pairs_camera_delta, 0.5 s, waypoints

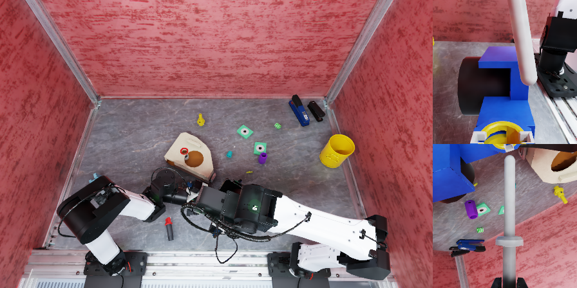R 53 124 694, 0 -17 99, -85 -52 -8, 8. L -2 198 817, 98 19 3, -14 80 -58, 36. Camera 924, -1 -52 -85

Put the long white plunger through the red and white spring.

R: position x=-17 y=+4 z=+3 rotation rx=+11.9 ry=+4.1 rz=-14.9 grip=-8 | L: position x=+0 y=+0 z=+0 rotation rx=+0.0 ry=+0.0 rz=+0.1 grip=-36
